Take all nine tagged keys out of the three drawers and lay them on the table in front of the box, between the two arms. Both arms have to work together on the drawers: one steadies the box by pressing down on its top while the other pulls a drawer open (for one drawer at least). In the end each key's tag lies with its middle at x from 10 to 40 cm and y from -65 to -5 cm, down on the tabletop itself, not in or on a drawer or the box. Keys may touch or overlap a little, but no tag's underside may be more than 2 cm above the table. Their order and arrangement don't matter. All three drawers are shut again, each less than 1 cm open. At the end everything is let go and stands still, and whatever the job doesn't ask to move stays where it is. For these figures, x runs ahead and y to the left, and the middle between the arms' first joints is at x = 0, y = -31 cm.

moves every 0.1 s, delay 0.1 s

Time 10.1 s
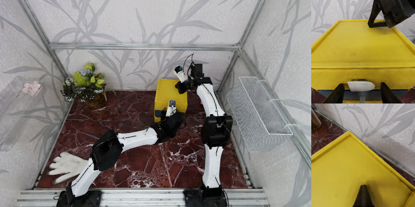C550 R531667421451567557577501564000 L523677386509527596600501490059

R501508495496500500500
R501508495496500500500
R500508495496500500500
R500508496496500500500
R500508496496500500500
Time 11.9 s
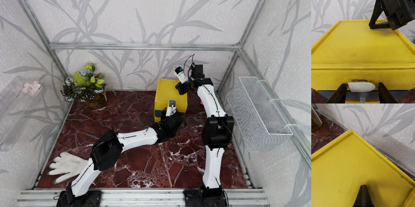C550 R532667419451566557576501565000 L523677387509526596600500491046

R502519499495501499500 L498502500500499501484
R502519499495501499500 L498502500500499501484
R502518499495501499500 L496502486500498501484
R502518499495501499500 L494502471500498501492
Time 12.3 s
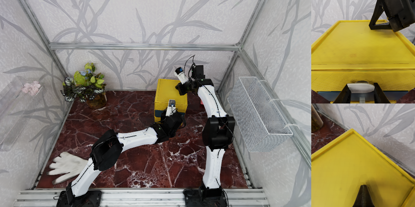C550 R532667419450566557576501565000 L523677387510526596599500490036

R502518499495501499500 L493502458500498502492
R502519499495501499500 L491502453499498502492
R502518499495501499500 L491502453499497502490
R502518499495501499500 L493502466499497502490
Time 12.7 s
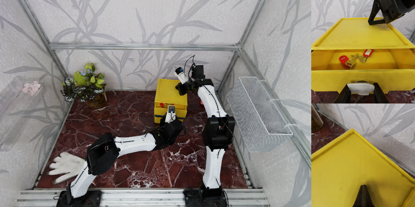C550 R532667419450566557576501565000 L522677376510526596599500490036

R502518499495501499500 L493501465500497502490
R502519500495501499500 L493501461
R502519500495501499500 L492501455
R502518500495501499500 L493501464
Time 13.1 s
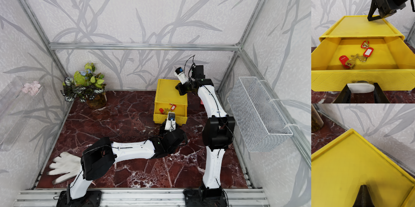C550 R532667419450566557576502565000 L521677365509526596600500490036

R502518500495501499500 L493501469
R502519500495501499500 L494501473
R502518500496501499500 L494501473
R502518500496501499500 L494501476
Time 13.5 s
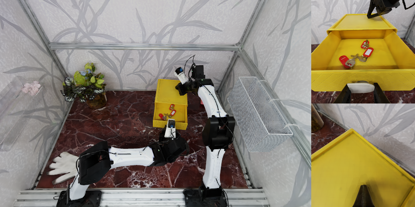C550 R532667419450566556576502565000 L520677355509526596600500491036

R502519500496501499500 L494501480
R502519500495501498500 L494500482
R502518501495501498500 L494500484
R502518500495501499500 L494500485
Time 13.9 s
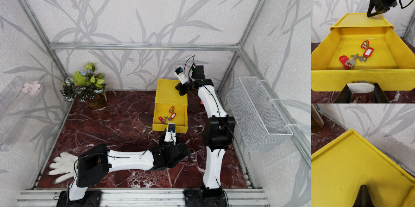C550 R532667419450565557576502565000 L520677351508526596600500491036

R503518501495501499500 L494500485
R502518501495501499500 L494500485
R502518501495501499500 L495500488
R502518501495501499500 L495500492
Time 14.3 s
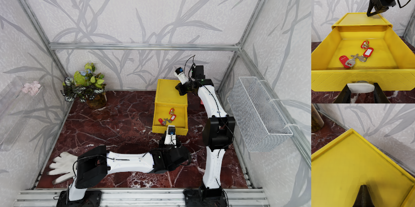C550 R532667419450566556576502565000 L520677348508526596600500491036

R502518501495501499500 L495500494
R502518501496501499500 L495500495
R502518501496501499500 L495500495
R502518501495501498500 L495500495
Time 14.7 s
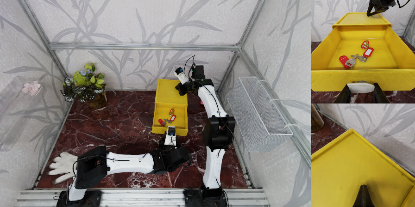C550 R532667418450566556576502565000 L520677347508526596600500491036

R502519501495501498500 L495500496
R502518501496501499500 L495500498
R502518501496501499500 L496500500
R502518501496501499500 L498500500
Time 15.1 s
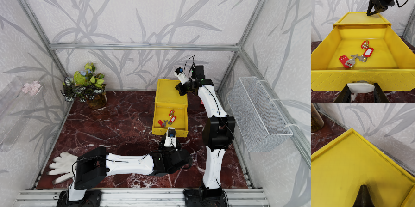C550 R532667418450566556576502565000 L520677345508526596600500491036

R502518501496501499500 L498500501
R502519501496501499500 L498500501
R502518501496501499500 L499500501
R502518501496501499500 L499500501
R502518501495501499500 L499499501
R502518501495501499500 L499499501
R502518501496501499500 L499500501
R502518501496501499500 L499499501
R502518501496501499500
R502518501495501499500 L499498498500500501521
R502518501495501499500 L498497495500500500521
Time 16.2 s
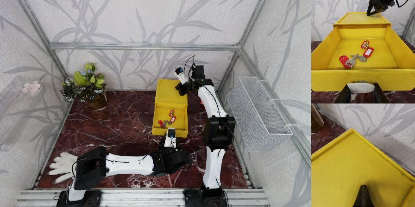C550 R532667418450566556576502565000 L519677345508526596600502492042

R502518501496501499500 L500487492495504501514
R502518501496501499500 L504475489490509500500
R502518502496501499500 L508466490484513500500
R502518502496502498500 L510460494482515498500
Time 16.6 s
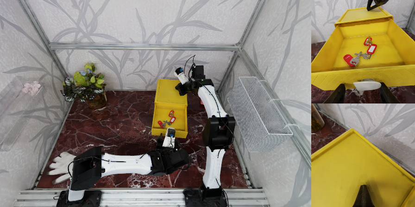C550 R531667418449566556576502566000 L516674343509534594598512486056

R503518502496502498500 L509465499479516498500
R503518502496502498500 L507478502477518502500
R504518502496502498500 L507490503476520505500
R503519502496502498500 L507495503476521505500
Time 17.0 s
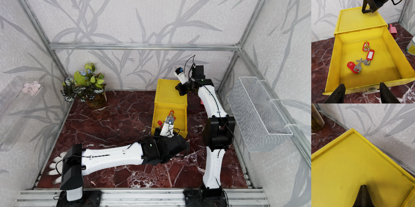C550 R531667418449566556576502566000 L514663346517551584596510474056

R503518502496502498500 L506496503476522504500
R503518502496502498500 L506493504476522503500
R503518502496502498500 L508492504478522501500
R504518502496502498500 L511495502480520501500
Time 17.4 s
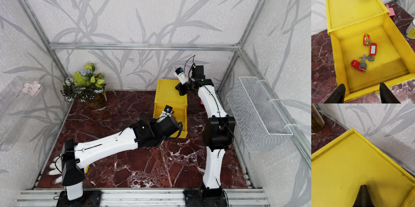C550 R531667418449566556576502566000 L509659352524569568591510459056

R503518502496502498500 L514504499482518501500
R503518502496502498500 L518512495486515501500
R503518502496502498500 L518515496488513501500
R504518502496502498500 L518511498489512500500
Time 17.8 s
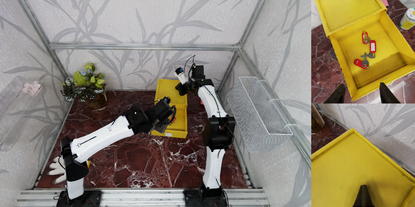C550 R531667418449566556576502566000 L507658352527579555585508448056

R504518502496502498500 L519505503490511498500
R503518502496502498500 L517502505490510497500
R503519502496502498500 L516503505490510498500
R503518502496502498500 L518506502491509498500
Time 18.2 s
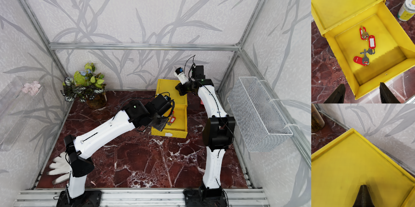C550 R531667418449566556576502566000 L506657354528584547581505442056

R503518502496502498500 L519509499494507497500
R503518502496502498500 L519510497495506497500
R504518502496502498500 L521509498497505496500
R504518502496502498500 L521508499498504495500
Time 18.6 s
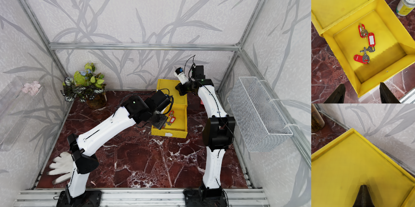C550 R531667418449566556576502566000 L505658354527586542579505439056

R504518502496502498500 L523506501498503494500
R503518502496502498500 L521505502499503494500
R503518502496502498500 L517502503500502495500
R503518502496502498500 L511497502501501496500
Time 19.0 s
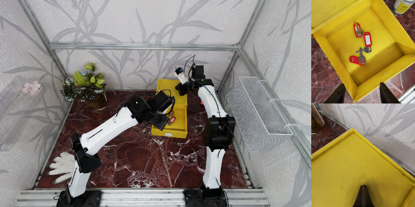C550 R531667418449566556576502566000 L509660354530587539578501437056

R503518502496502498500 L506495501501500497500
R503518502496502498500 L502496501
R504518502496502498500
R504518502496502498500
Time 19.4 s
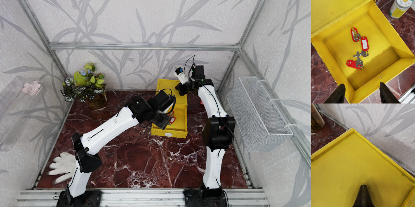C550 R531667418449566556576502566000 L511659355533585540578499437056

R503518502496502498500
R503518502496502498500
R503519502496502498500
R504519502496502498500
R504518502496502498500
R503518502496502498500 L507509509501499500506
R503518502496502498500 L515518518501498500506
R503518502496502498500 L523526526501497499500
R503518502496502498500 L526531530502497499500
